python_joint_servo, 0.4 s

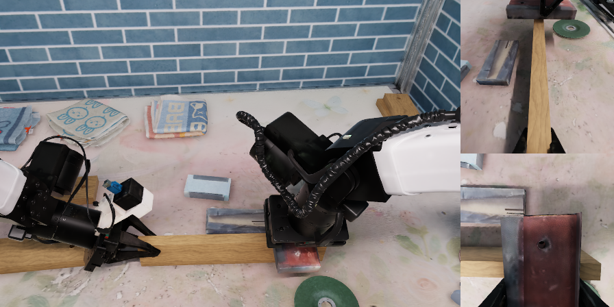R joints 46 83 50 -39 14 41, 235 -118 78, 36 5 -93, 5 -100 -4, 62. L joints -13 98 32 1 59 62, 241 101 44, 2 -88 -48, -100 -2 0, 18. Camera -124 1 561, 75 -4 -66, -3 -100 3
right.servo_j([0.800, 1.454, 0.872, -0.687, 0.237, 0.722])
right.gripper.move(0.062)
left.servo_j([-0.229, 1.719, 0.564, 0.017, 1.022, 1.075])
left.gripper.move(0.018)

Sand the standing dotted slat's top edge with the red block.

right.servo_j([0.939, 1.648, 1.031, -0.687, 0.247, 0.887])
right.gripper.move(0.022)
left.gripper.move(0.000)
